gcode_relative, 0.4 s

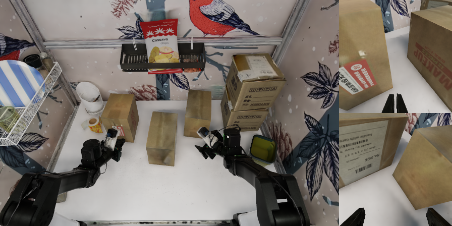R 372 -209 128, 71 50 -49, 67 -69 26, 76. L 384 171 129, 80 -49 -34, -54 -84 -4, 0. Camera -116 -43 909, 65 -2 -76, -4 -100 -1

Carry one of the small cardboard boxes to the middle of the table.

T1 G91 G1 X33.9 Y56.3 Z9.9 A-8.7 B1.7 C21.0 S76.1
T2 G91 G1 X36.5 Y-57.8 Z3.9 A0.3 B-2.8 C-14.2 S0.0
